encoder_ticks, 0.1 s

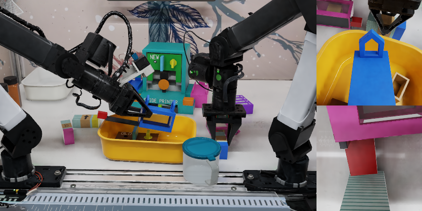R joints 44 78 42 -56 -2 44, 136 -167 35, -5 1 -100, -1 -100 -1, 36. L joints -50 61 26 -2 27 13, 140 26 113, 11 -83 -55, -98 -19 9, 34. Camera -704 -27 467, 93 2 -37, 3 -100 0
2547,2939,2532,1415,2031,2552,36,1480,2745,2338,2020,2356,2201,34

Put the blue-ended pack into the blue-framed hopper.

2547,2939,2532,1415,2031,2552,15,1480,2745,2338,2020,2356,2201,20
